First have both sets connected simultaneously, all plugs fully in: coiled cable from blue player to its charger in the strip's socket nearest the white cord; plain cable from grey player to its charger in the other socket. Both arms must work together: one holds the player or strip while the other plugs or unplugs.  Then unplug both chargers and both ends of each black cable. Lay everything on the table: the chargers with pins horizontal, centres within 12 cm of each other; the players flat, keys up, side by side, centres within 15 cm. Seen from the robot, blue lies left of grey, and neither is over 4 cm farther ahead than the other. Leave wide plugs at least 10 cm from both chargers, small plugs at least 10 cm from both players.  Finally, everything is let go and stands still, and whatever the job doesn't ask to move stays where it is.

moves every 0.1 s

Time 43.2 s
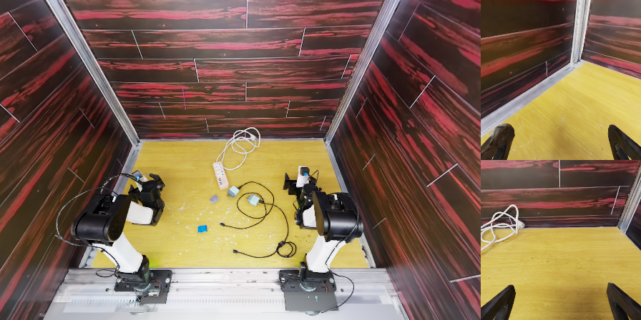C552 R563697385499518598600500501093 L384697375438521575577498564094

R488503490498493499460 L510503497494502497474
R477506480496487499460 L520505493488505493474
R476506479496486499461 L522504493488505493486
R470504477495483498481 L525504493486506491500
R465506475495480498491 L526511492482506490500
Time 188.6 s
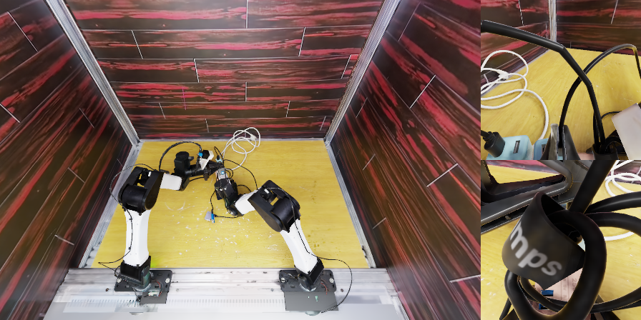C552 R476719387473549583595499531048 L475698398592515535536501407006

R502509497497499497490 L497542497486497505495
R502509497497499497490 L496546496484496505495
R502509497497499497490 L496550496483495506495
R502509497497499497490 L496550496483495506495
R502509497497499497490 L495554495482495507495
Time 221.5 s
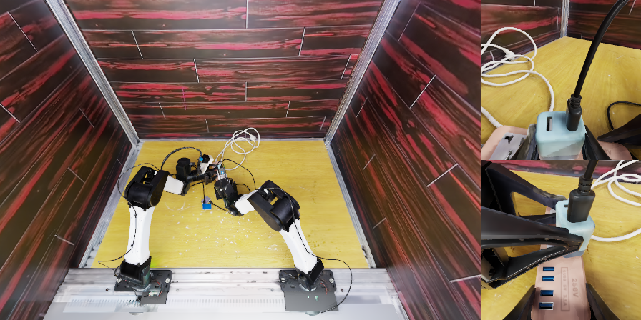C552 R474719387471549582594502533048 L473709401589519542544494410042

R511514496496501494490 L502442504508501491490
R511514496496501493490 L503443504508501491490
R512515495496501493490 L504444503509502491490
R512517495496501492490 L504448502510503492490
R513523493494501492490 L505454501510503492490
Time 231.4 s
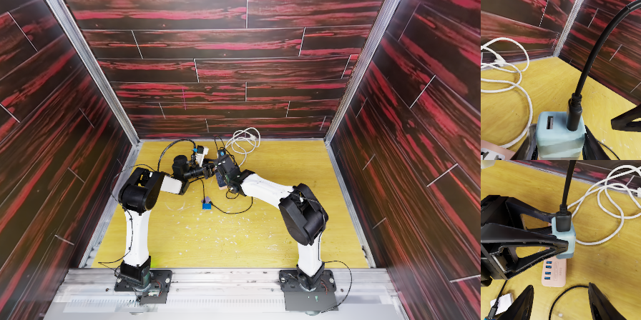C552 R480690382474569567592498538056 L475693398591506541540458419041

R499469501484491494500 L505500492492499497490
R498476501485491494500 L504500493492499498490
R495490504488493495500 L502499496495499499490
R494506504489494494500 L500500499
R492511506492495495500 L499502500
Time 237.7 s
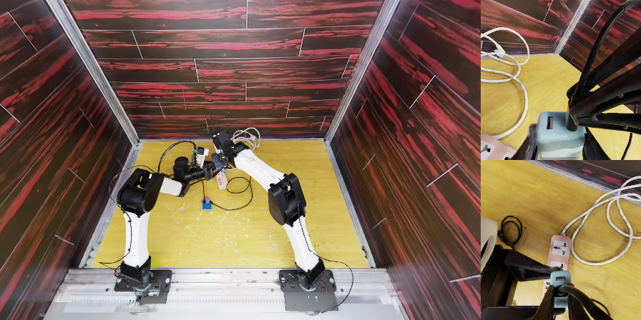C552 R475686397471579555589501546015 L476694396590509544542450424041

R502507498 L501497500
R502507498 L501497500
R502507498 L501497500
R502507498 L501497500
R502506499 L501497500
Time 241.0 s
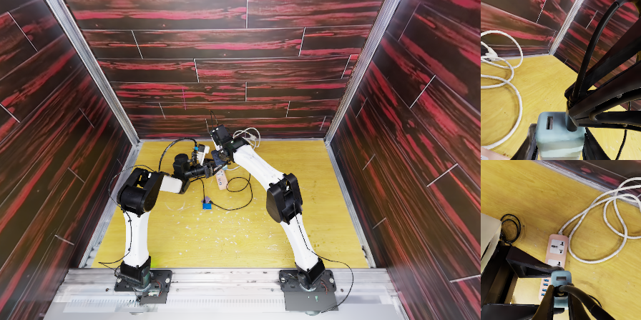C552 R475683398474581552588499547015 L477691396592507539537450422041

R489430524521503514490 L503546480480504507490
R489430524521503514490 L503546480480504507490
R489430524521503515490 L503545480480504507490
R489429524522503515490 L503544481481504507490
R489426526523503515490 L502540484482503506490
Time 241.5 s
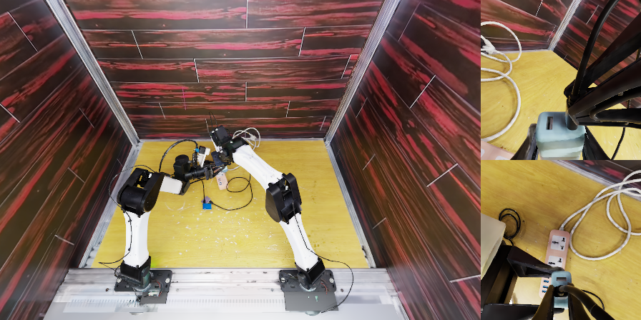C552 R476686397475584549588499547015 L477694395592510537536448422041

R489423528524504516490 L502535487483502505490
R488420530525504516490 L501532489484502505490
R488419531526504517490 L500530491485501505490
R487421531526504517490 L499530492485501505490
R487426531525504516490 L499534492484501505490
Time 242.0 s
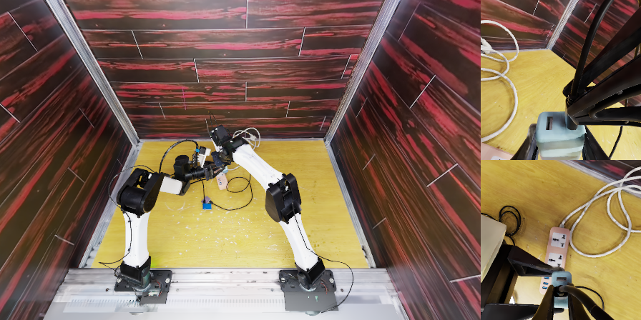C552 R476685396475584548588499547015 L477693394593509536536449422041

R487426531526504516490 L500535492484501505490
R487427531526504516490 L499535492484501505490
R487430531525504516490 L499537491482501505490
R487430530525503516490 L499537491482501505490
R500500500500500500490 L500500500500500500490
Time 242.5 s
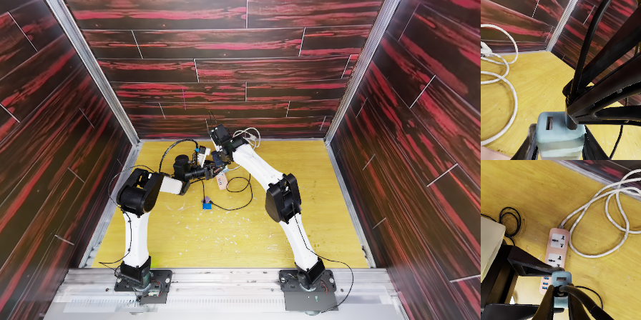C552 R476684396476584549588498547015 L478692394593508536535450421041

hold
L500503500
R499501502 L499506501497499501490
R498501503 L498506501497499501490
R498501503 L498506501497499501490
R497490502507501506490 L499511494492495503490
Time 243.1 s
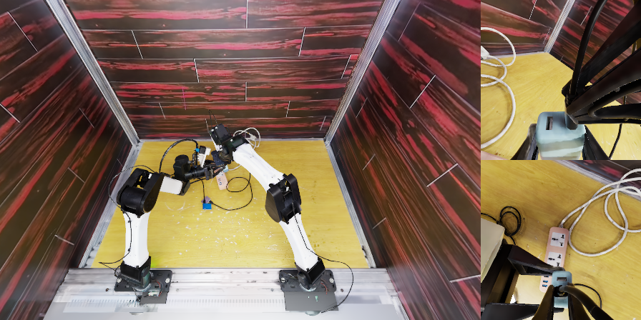C552 R476683395476584548588498547015 L478692393593507536534451420041

R495478501513501510490 L500515488488491504490
R494462505517502512490 L501521481486494505490
R491443515521503515490 L502524480485497505490
R488433523523504516490 L501533480482500506490
R487426526526505517490 L503546472478504507490
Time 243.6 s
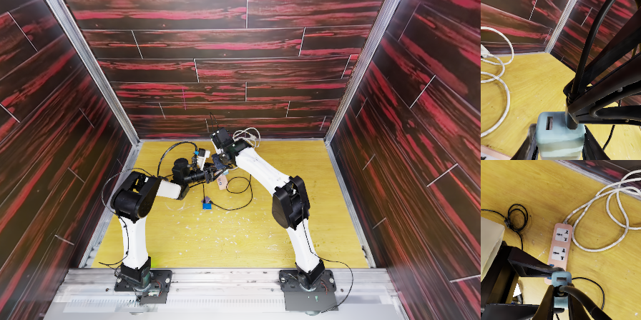C552 R477680390473582550587499548015 L478689388592508539538451421041

R489430527525506517490 L504549474477504507490
R490432528524506517490 L505549476477505507490
R490433530524506517490 L505548478478505507490
R489434531524505517490 L505549479478504507490
R489434531524505517490 L504550479477504507490
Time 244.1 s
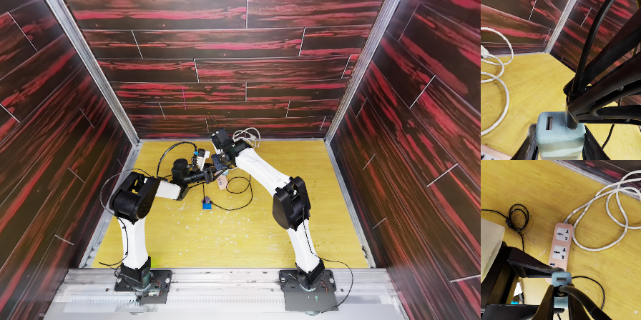C552 R477680389473582551588499548015 L478689387592508539538451421041

R489434531524505517490 L504549479477504507490
R490434531524505517490 L505549480478504507490
R490423530526506518490 L505551472475506507490
R490455506512501511490 L496523494487498504490
R485498491500497503490 L489500505496494502490
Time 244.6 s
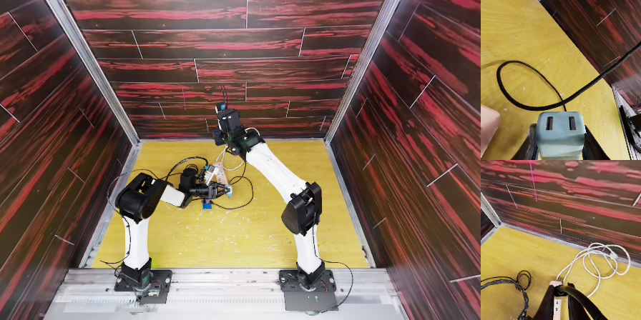C552 R479641402466545582593503537015 L483708370595525517530432433041

R480530486491495498490 L488492507499494501490
R477548482486494495490 L488485508502493501490
R477551479485493495490 L488478511505492500490
R479567475480492492490 L486465525512488498490
R482570476479491491490 L487466531513487498490
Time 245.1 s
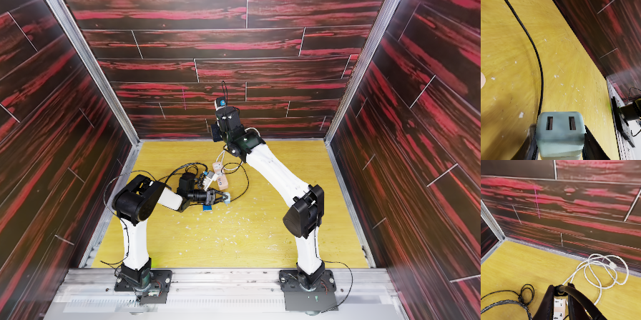C552 R477635401466538586593504535015 L482711362595528512529427438041

R482574480478491490490 L489468535513487498490
R482573482478491490490 L490470535513487498490
R482572483479491490490 L490471535513487498490
R482572483479491490490 L490472535513487498490
R482572483479491490490 L490471535513487498490
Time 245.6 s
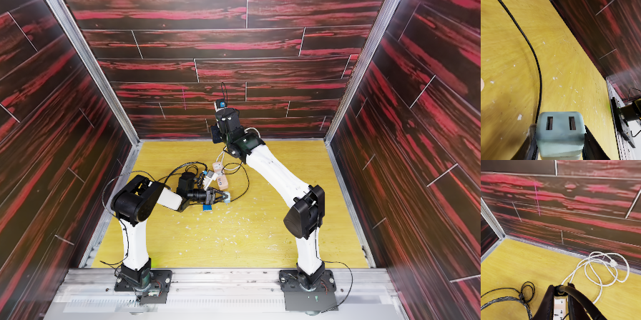C552 R477637400465540585593504536015 L482709363595527513529428437041

R484579479476491488490 L488467538515486498490
R487569482479492489490 L489473533512487498490
R493566484479494489490 L490477530511489498490
R498550487484495491490 L494487522507491499490
R499547486484496491490 L494487521508491499490
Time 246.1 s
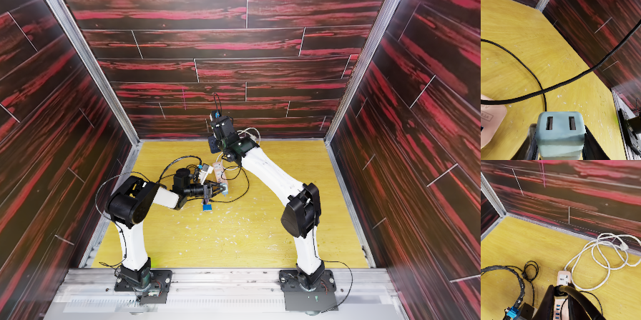C552 R474650396464553577591504540015 L479702370594523524533435432041

R500547486485496491490 L493485522508491499490
R500548486484496491490 L492485522508491499490
R499548486485496491490 L492485521508491499490
R499546486485496491490 L493486519507492499490
R499544486486496491490 L494486518507492499490
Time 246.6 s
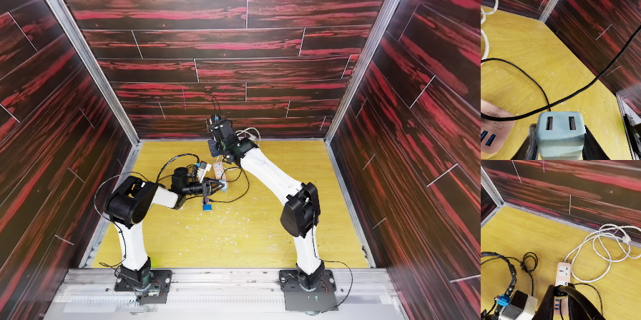C552 R474655394465559573591503541015 L478699373594520529535438429041

R499543486486496492490 L494487518507493499490
R500542487486496492490 L493487518506492499490
R500543487486496492490 L493488518506492499490
R500540487487497492490 L494489516505493499490
R501537488488497493490 L495490515505494499490
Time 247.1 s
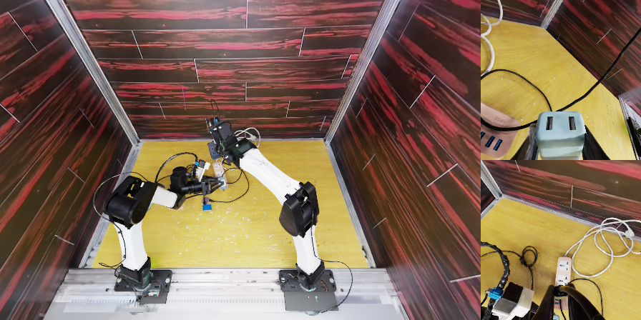C552 R474659393466562571591502542015 L477698374593518532536441428041

R501534489489497493490 L496491513504494499490
R501533489489497494490 L496492513503494499490
R501531490489497494490 L496493513503494499490
R501531490489497494490 L496494512503494500490
R501528491491498494490 L497494511502495500490
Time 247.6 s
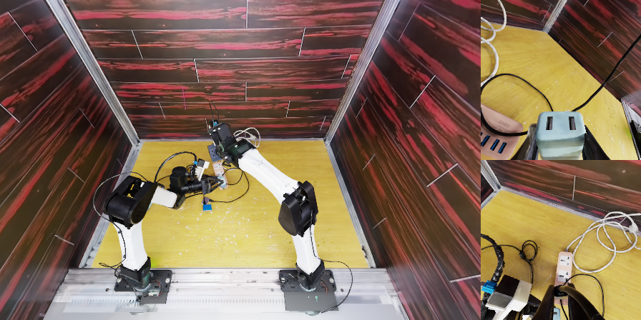C552 R473663392467567567590502543015 L476697376592517535538442428041

R502520493493499496490 L498495508502497500490
R502509495496499498490 L499496505
R501502497 L499498502
L500499500
R500498500
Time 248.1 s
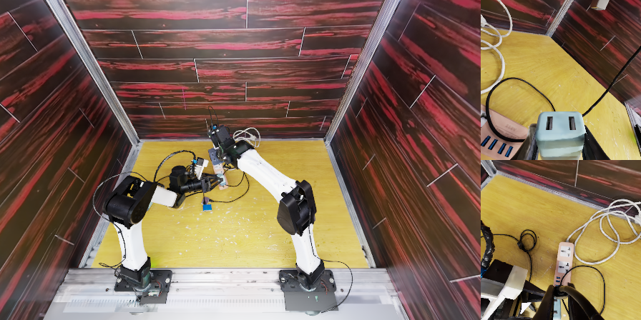C552 R474668390468571563590502544015 L476696378591517537540443428041

R500498501
R500497501
R500498501
R500498501
R500498501
R500498501
R500498501
R500498501
R512502499497505499490 L485499500497501506490
R524507498493509498490 L470498501495501512490
R531509497490511497490 L464498501494501514490
R539511495488514495490 L460504498492502517490
R544510495487515495490 L462517492487504520490
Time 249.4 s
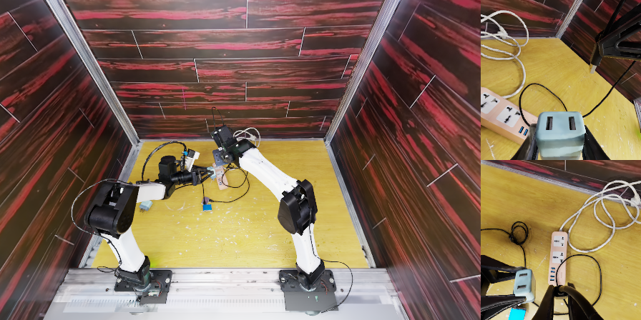C552 R481672389475578558593503536015 L463688382588526540548449429041

R540507495488514495490 L465525487484505519490
R540505494489515496490 L462524485483505520490
R540504494488515496490 L460522482483505520490
R538507494488514495490 L463519482484505518490
R540508493488515495490 L461519482485505519490
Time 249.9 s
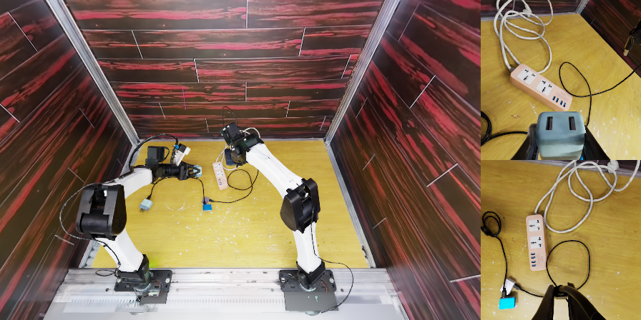C552 R494675387487586549598504519015 L447688384579549536559455433041

R540513492486515494490 L459522482484504520490
R537516491486514494490 L463524483484504519490
R538518490486514496490 L461532484482504519490
R538519488485515499490 L460540484480504519490
R535518487486513500490 L463541484480503518490
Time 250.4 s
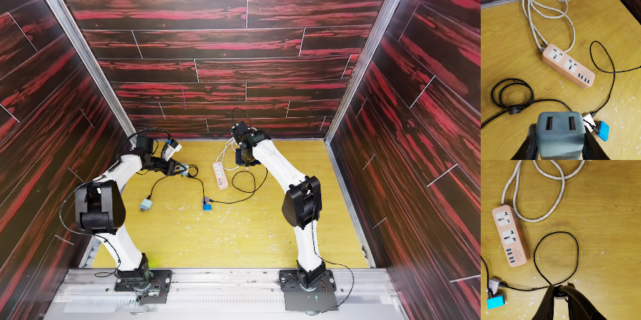C552 R507680386497593537600502501015 L431689386566568533568465436041

R534521484484513502490 L461539484480503518490
R533522481484513503490 L460535485481503518490
R529518481485512503490 L463533486482503517490
R530517481485513503490 L461534485481503517490
R530514481485513504490 L460535484480503518490
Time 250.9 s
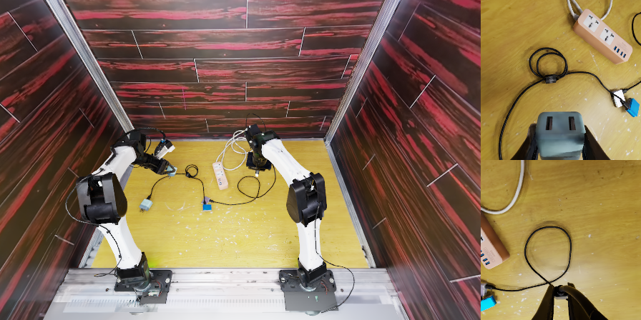C552 R518689383499598522599505484015 L416694389548584526575476439041

R529514481486512504490 L463533485481503516490
R531516479485513504490 L460533484480503517490
R530516478484513504490 L459533484480503517490
R527513479485512504490 L463531484480502516490
R528514479485513504490 L461534483480502517490
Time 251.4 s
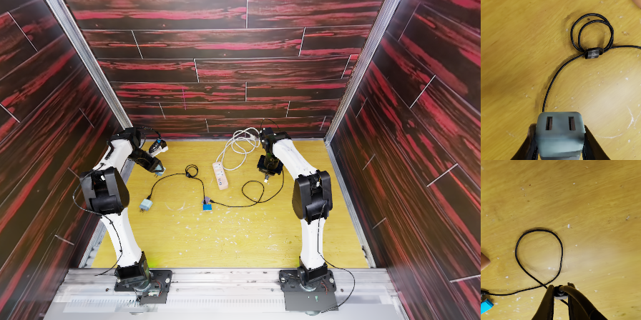C552 R530695380496600508594506466015 L399698392528594519580489441041

R529518477483513504490 L460535483479502517490
R526518477483512503490 L464534483480502516490
R525520477482512504490 L463536484480502516490
R524523477481513504490 L463538484479502517490
R521523476481512504490 L467536485480502515490
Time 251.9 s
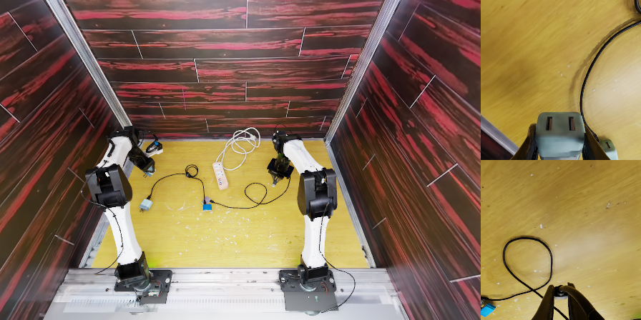C552 R540702377491600496587505451015 L385704396506599511581502442041

R522528475484509503490 L473542483481501512490
R522532474487505502490 L479547479482501508490
R523536475490503501490 L482551479483501506490
R518526483494501501490 L487544482486501504490
R515524489 L492541482487501502490
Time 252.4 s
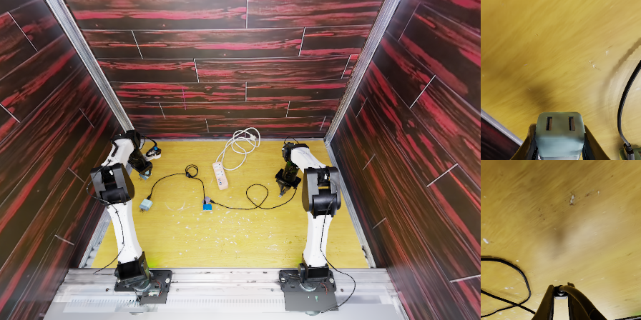C552 R549714370489598485582500443015 L377713396494600504581507442041

R512526491 L498537481488501500490
R509524490 L501537480488501499490
R506519492 L502538478487501499490
R504511495 L502535478487501499490
R503507494497499501490 L502532478487501498490
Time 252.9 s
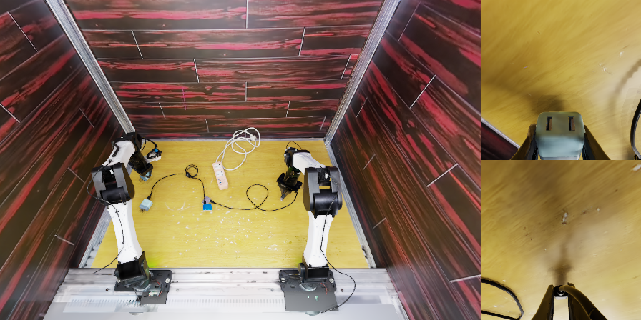C552 R551721370489599487582502443015 L376717397493600505581509442041

R503505491496499501520 L503529478487501498518
R503505489495499501520 L503528478487501498518
R503504488494499500516 L503528477487501498517
R502503488494499500500 L503528477487501498500
R502503489494499500500 L504525478488501498500
